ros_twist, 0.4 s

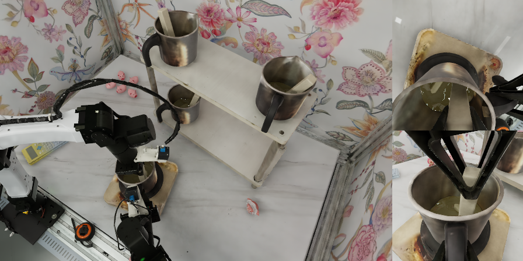R 188 -20 126, 68 66 -31, 70 -71 0, 18. L 242 11 167, 6 -19 -98, -84 -54 5, 23. Camera 51 -301 880, 47 28 -84, 51 -86 0

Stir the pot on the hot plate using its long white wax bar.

right_twist: {linear: {x: 0.001, y: -0.001, z: 0.000}, angular: {x: 0.00, y: 0.00, z: -0.01}}
right_gripper: {position: 0.000}
left_twist: {linear: {x: 0.027, y: 0.113, z: 0.005}, angular: {x: -0.02, y: 0.01, z: -0.31}}
left_gripper: {position: 0.000}
